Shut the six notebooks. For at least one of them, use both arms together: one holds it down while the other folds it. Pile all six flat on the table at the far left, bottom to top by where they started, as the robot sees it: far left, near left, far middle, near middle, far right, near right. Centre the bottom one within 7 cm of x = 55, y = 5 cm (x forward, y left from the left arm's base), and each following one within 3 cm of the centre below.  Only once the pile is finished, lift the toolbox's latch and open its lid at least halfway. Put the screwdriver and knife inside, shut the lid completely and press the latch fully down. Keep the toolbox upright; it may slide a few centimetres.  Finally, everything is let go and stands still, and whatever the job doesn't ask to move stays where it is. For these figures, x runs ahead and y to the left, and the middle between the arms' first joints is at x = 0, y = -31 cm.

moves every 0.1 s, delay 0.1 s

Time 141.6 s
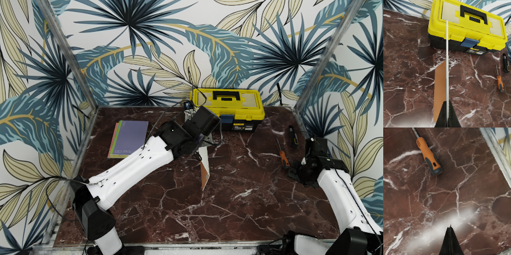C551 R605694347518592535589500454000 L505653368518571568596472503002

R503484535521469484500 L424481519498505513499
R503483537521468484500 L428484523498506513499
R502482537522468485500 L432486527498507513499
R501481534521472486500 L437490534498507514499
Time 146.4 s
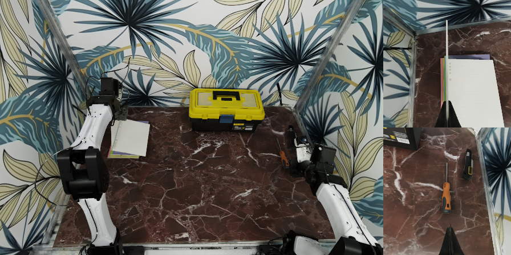C551 R606689362512571569598482502000 L419678411481580557597523499002

L497524511512505519499
L503523512512504523499
L511516510509503526499
L520516504505503528499
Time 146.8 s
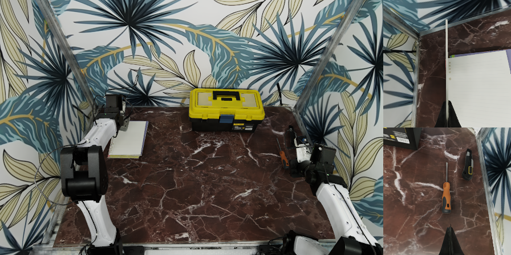C551 R606689362512571569598482502000 L416691413471572563592539499002

L519513501502502525499
L513512501501501522499
L505508501500500514519
L502505500500500509519
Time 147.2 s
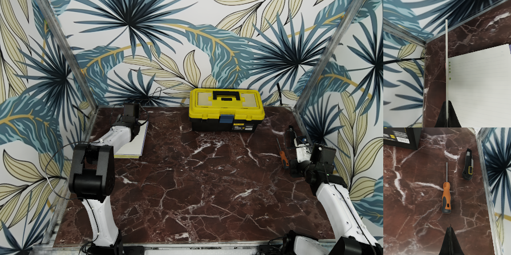C551 R606689362512571569598482502000 L423695414458562566581559496004

L499503499500499505514
L500503498500500504500
L501505498
L502506498
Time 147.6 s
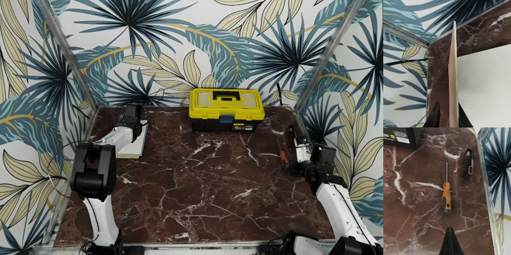C551 R606689362512571569598482502000 L422694414455559567578562498020

L504508497499500502520
L505510498499500501520
L509516498499500500530
L513520499499500500521
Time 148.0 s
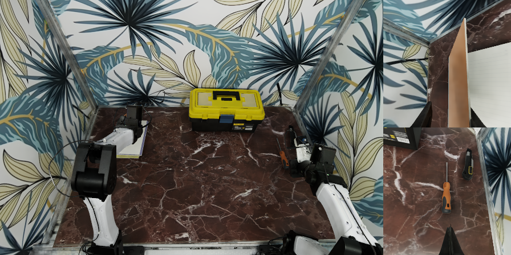C551 R606689362512571569598482502000 L422696414454558567577564498044

L515523499500500500531
L516523500500499499521
L516519500501499498525
L516514501502498498515
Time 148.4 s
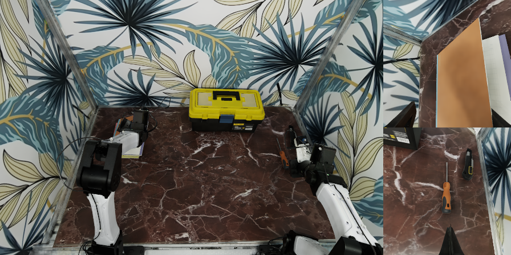C551 R606689362512571569598482502000 L426703413454560566576565495080

L511507501503498498508
L506503501503498498500
L501500500503498498500
L500499500502498498500
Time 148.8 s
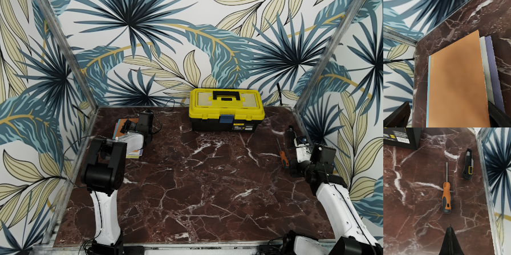C551 R606689362512571569598482502000 L430707413454559566576565495094

hold
hold
hold
L506501500
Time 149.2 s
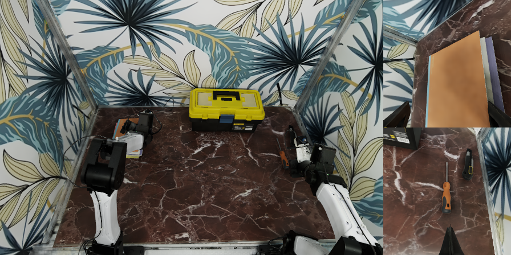C551 R606690362512571569598482502000 L430707413454559566577564496094

L512502500
R488500502502497495514 L520500500
R476499504504494489513 L528497500
R456497510509490479535 L533474495499500500470
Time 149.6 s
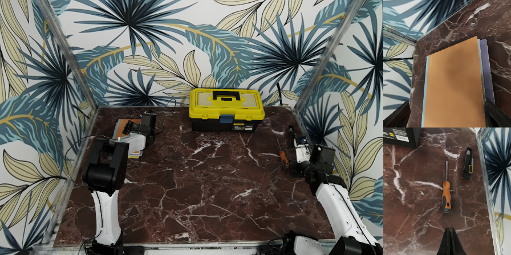C551 R604691361512572568598480503008 L434707413454559567577564498094

R445489519516487471525 L535452490500500500470
R445484528521488466534 L540438497502503493461
R451480535524490464522 L544428505506507486476
R457477543526492464528 L547428517510511477471
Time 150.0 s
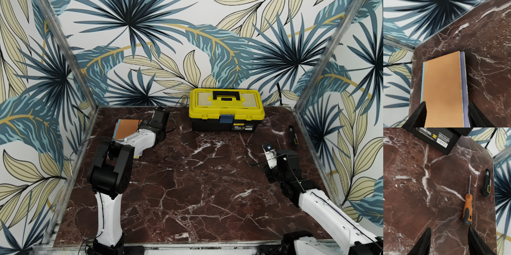C551 R582695364513564576586455524053 L448698413457559569579562496048

R457474547527491465518 L552438521510516471482
R457470552528490466522 L555451522509520467478
R454467555529488467513 L560457523509524465487
R453463561530486467512 L567460523508526464488
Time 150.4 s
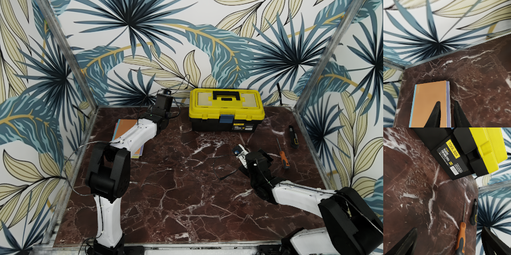C551 R567700376519547586557423529086 L462681421482558580591540492015

R450457565531484469506 L572459525509527463494
R453458568531483470500 L580469521505528467493
R454462569530483470500 L587485514501530473500
R463469559525485476500 L590506504497532484500
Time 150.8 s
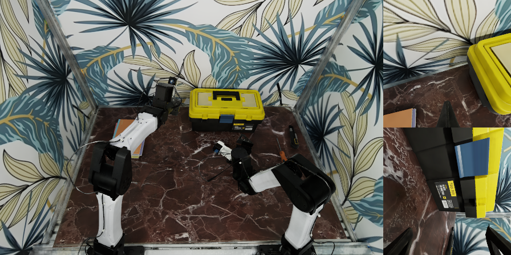C551 R555700392516527595525406523094 L479671428514552584596513476000

R473474549521487481500 L594517496496533493500
R486474539517492489500 L574519492497528497500
R492476536514495494500 L550517492498522500500
R494480531513496498500 L524512493499514501500
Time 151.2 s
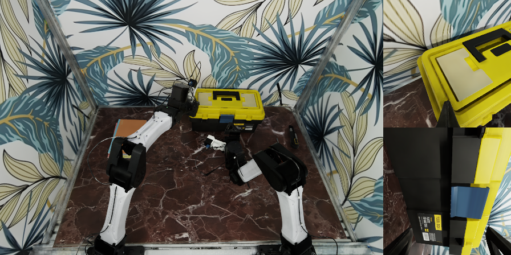C551 R545698410506508599500400508094 L506678430544551574586499450000

R495483527512497500500 L510509497500509501500
R496484521511498500500 L504524493495507503500
R496482517511498501500 L501538490491506505500
R496474513510498501500 L499548487487506506500
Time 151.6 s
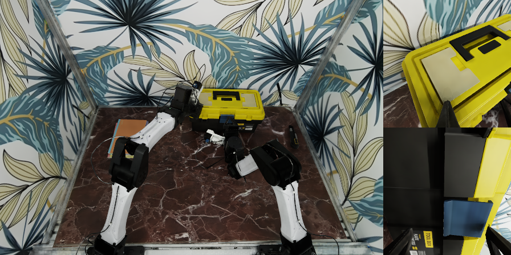C551 R545697417505501600497400501094 L510679429548551572584499445000

R497469510508498502500 L497557484484505508500
R498474506507499502500 L497556484485505508500
R498477505506499502500 L497556484485505508500
R498477504506499502500 L497556484485505508500
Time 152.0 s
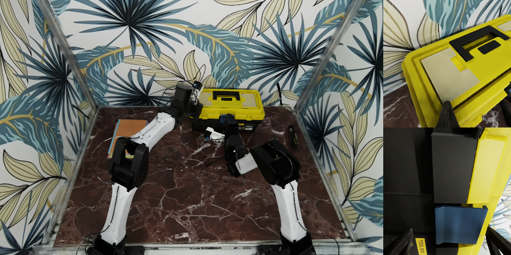C551 R545695419504498600497400498094 L510679429548551572584499445000

R498477504506499502500 L497556484484505508500
R498477504506499502500 L497556484484505508500
R498477504506499503500 L496555483484505508500
R499479504505500503500 L495553482484504508500
R499482502504500502500 L495553482483503508500
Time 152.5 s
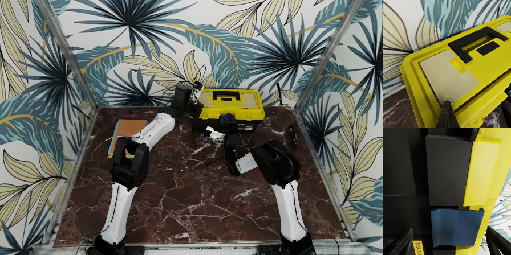C551 R544693420503497600497400497094 L510679430549549572582500443000

R500487501503500502500 L494553482483502508500
R500494500 L494553482483502508500
L494553482483502508500
L494553482483502508500
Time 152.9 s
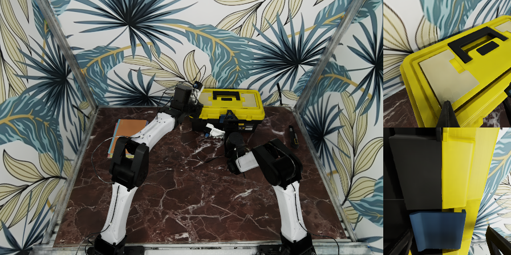C551 R544689421503494600498400494094 L511679430550549572582500443000

L494553482483502508500
R498491501502500501500 L494553482483502508500
R496481502504500502500 L494553482483502508500
R496471501506500504500 L494553482483502508500
R497465499507500505500 L494553482483502508500
R498468495506500505500 L494553482483502508500
